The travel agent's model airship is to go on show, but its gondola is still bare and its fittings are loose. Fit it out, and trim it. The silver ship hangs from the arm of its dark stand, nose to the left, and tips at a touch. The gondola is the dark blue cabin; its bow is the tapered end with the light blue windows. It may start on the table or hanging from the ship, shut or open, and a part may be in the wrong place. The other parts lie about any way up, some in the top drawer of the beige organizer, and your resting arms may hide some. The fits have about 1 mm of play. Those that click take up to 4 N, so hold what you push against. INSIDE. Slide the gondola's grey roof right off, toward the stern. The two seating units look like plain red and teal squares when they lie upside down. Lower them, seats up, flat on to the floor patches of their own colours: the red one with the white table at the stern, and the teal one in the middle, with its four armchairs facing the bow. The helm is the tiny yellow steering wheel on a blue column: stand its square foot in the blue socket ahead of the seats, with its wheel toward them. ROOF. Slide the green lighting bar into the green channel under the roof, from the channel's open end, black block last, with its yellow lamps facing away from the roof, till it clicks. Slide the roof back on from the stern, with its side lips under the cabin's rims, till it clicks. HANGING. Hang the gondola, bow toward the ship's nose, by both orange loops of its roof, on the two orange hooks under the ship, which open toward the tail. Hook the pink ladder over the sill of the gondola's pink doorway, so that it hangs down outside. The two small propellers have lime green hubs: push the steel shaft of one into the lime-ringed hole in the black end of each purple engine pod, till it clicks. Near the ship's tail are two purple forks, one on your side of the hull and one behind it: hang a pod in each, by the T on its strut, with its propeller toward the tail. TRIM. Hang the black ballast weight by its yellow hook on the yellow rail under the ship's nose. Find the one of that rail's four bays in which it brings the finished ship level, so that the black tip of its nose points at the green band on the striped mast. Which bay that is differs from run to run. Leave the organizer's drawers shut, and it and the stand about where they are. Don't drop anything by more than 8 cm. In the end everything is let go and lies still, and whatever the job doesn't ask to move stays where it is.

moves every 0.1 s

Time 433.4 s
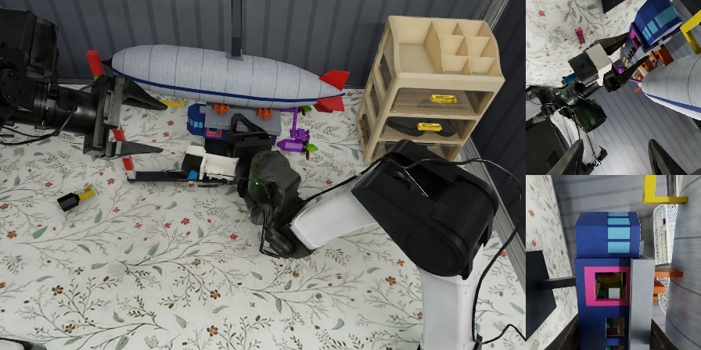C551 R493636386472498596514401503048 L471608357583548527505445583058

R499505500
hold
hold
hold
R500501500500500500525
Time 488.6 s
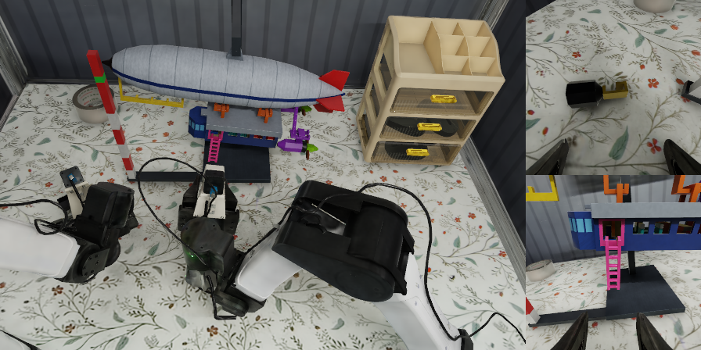C551 R484649368496503600599515503041 L427673361460555574588498548086

L487486512515490509500
L487492509513490510500
L487495507511490510500
L487493507512490510500
L488491506511491508500
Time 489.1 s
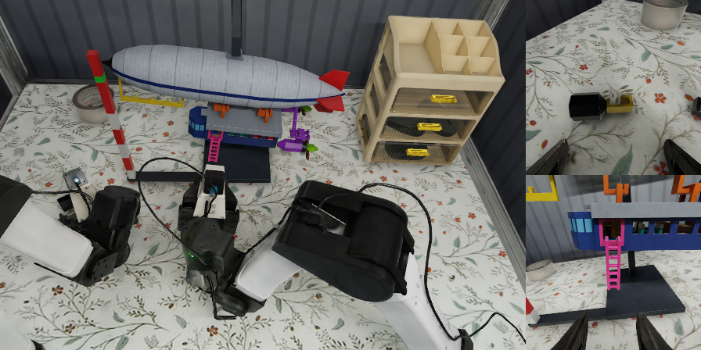C551 R484649368496503600599516503041 L425674364451543575584502554086

L491489505510493506500
L492488503508494504500
L493489502507495503500
L493492500505495503500
L494494499504495503500
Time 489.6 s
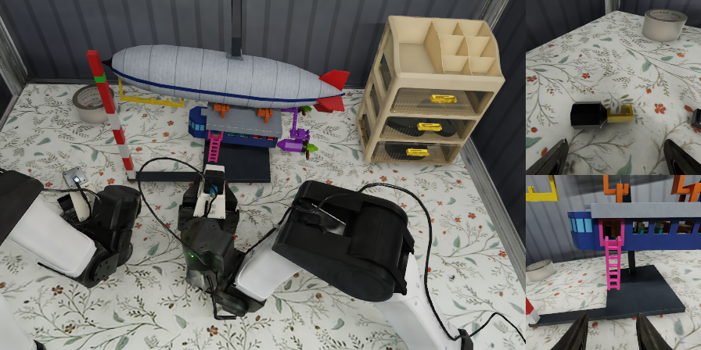C551 R484649368496503600599516503041 L424672366448538576583501557086

L494496499503496503500
L496498499502497502500
L498498499
hold
hold
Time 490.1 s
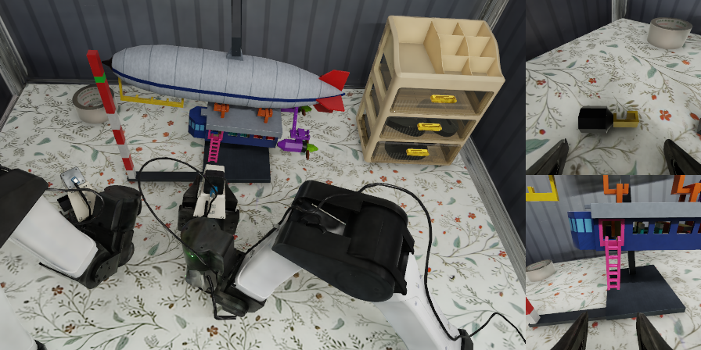C551 R484649368496503600599516503041 L422671366444535575580501559086

hold
hold
L497503503
L494504505
L492506507
L494505506
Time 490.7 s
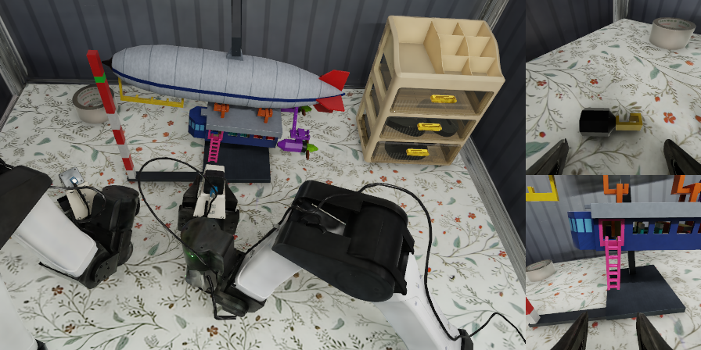C551 R484649368496503600599516503041 L421672366443534575580502560086

L496504506499503499500
L497504507500504498500
L495505508499503498500
L495506508499503498500
L498504507500503498500
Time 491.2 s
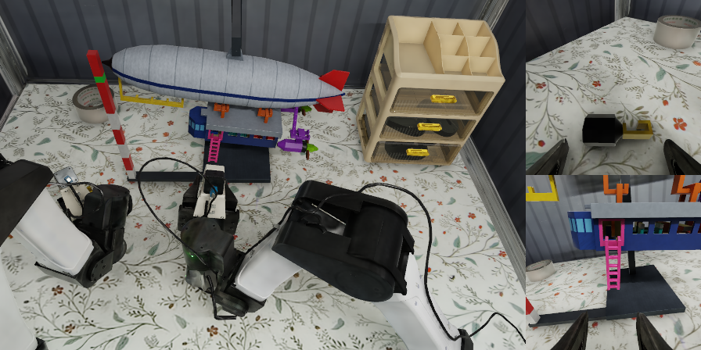C551 R484649368496503600599516503041 L418673367444535575580502560086

L501503507500503499500
L502502505500503499500
L501501504
L501501504
L501501503
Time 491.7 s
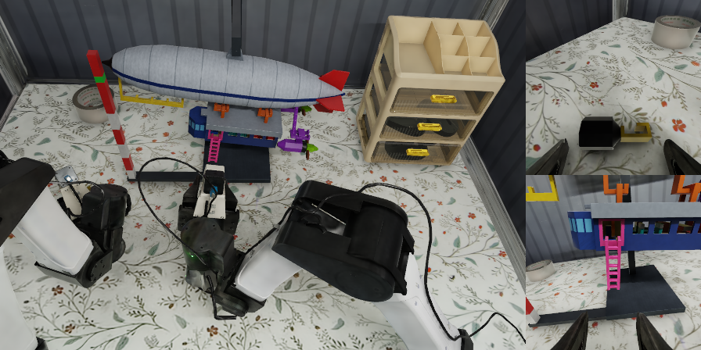C551 R484649368496503600599516503041 L418673368445535576581501559086

L501502503
L501501502
hold
hold
hold
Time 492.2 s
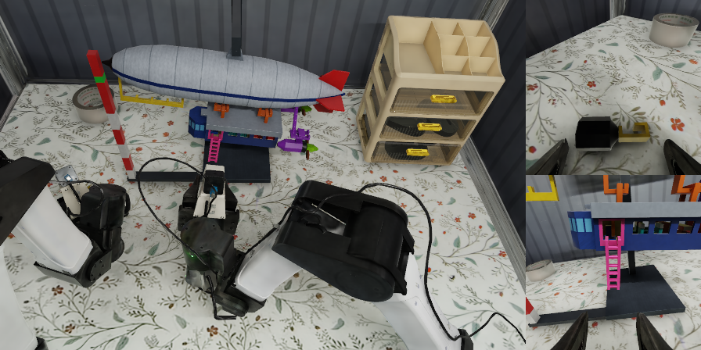C551 R484649368496503600599515503041 L418674369446535576582501557086

L498501503
L496502505
L495502506
L496500508
L497499510502499499500
L498499509
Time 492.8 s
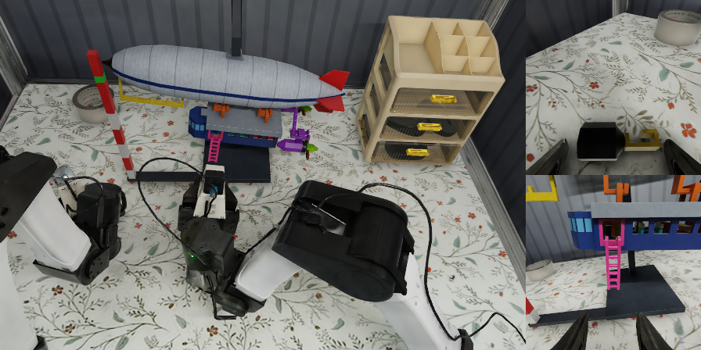C551 R484649368496503600599515503041 L416676370445536575581502558086

L499499507
L500498504
L501498504
L501498503
L501498503
L501498503
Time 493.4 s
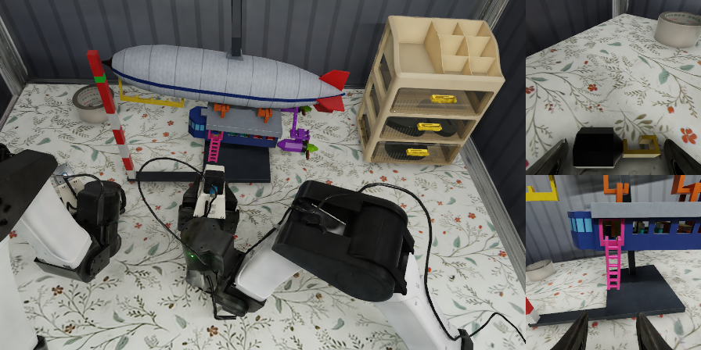C551 R484649368496503600599515503041 L416675371445536576581501559086

L500499502
hold
hold
hold
L500500500500500500470
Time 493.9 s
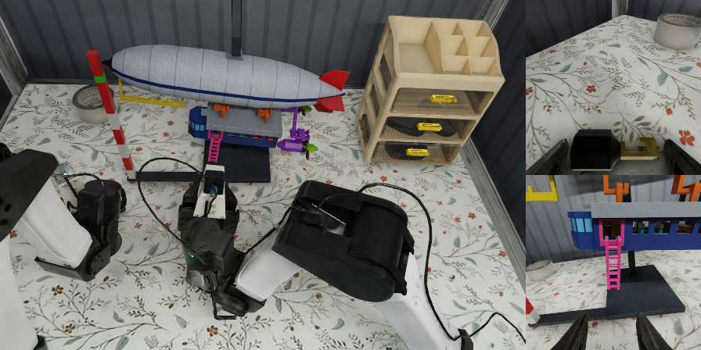C551 R484649368496503600599515503041 L416675372445535576581500559080

L500500499499500501470
L500500500500500500483
L500500499500500500491
L500500499500500500491
L500500499500500500491
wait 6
R505501495495498506509 L500492500
R510503490490496512508 L500485500
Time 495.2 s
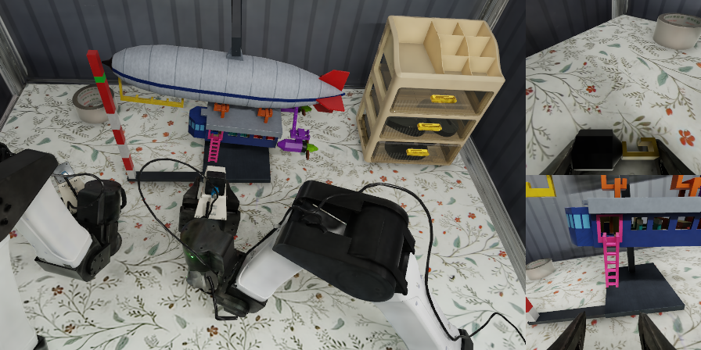C551 R485651367496506600599516503047 L416675371445536576581501558066

R515500486486495517505 L500478500
R514495486485494522500 L500472501
R513497486484494523500 L500477502
R514504486483493522500 L500486502
R515507486482493521500 L500492503
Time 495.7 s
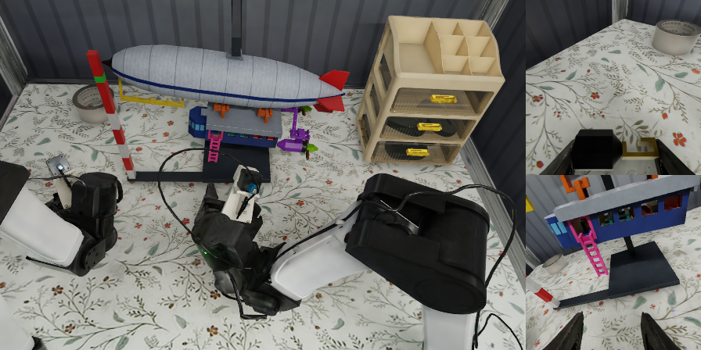C551 R490649362486519597592538506049 L416670370445537575581502558066

R516505487481493521500 L501491504
R515502490482493521500 L516487503504505496490
R514500490483493520500 L531484501505511493490
R510502492486494516500 L534484500506512492490
R509502492486494515500 L540487496505514490490
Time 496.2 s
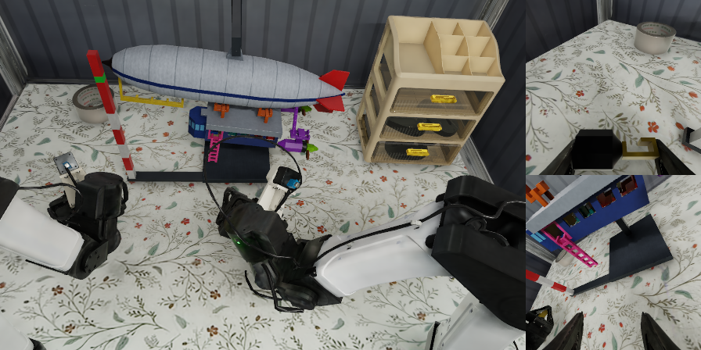C551 R498649358471535589579561502049 L423667370455537581587497550066

R509501492486493515500 L540492492503514489490
R510499493488494513500 L535493492502513490490
R510498493488494514500 L538492493503514490490
R509498492487493514500 L540492493503514489490
R509499493488493513500 L537493493502513490490
